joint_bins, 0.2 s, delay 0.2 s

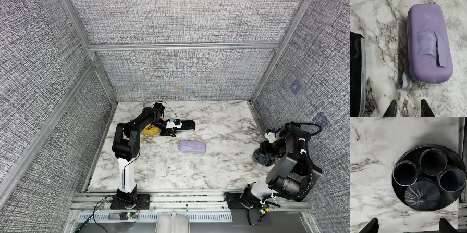R joints -38 82 63 -67 -6 -27, 211 -443 115, 12 4 -99, -17 -98 -6, 67. L joints -17 119 92 -56 43 77, 364 71 99, -11 -68 -73, -99 13 2, 26. Camera -144 50 885, 64 2 -77, 0 -100 -2

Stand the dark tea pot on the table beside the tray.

124 131 128 129 128 127 180 128 128 128 128 128 128 73
